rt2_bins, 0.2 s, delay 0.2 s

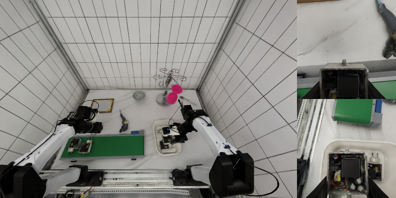R 193 -200 143, -10 52 -85, 99 17 -1, 59. L 269 284 113, 34 -3 -94, -5 -100 1, 59. Camera -54 -65 800, 65 0 -76, 0 -100 0

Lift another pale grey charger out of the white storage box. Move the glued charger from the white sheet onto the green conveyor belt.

0 128 128 128 128 128 128 133 116 125 129 128 127 129 131
